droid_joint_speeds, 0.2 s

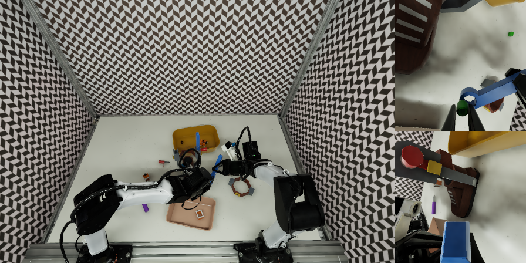R joints 5 91 45 -11 -53 11, 315 -136 100, 22 83 -52, 31 -56 -77, 12. L joints -62 106 66 -12 -15 -86, 254 -85 74, 49 -40 -77, 33 -74 59, 14. Camera -114 -56 892, 63 0 -77, -1 -100 -1

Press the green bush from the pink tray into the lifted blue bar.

[0.00, 0.00, 0.00, 0.00, 0.00, 0.00, 1.00, 0.00, -0.01, -0.03, 0.04, -0.01, 0.01, 1.00]
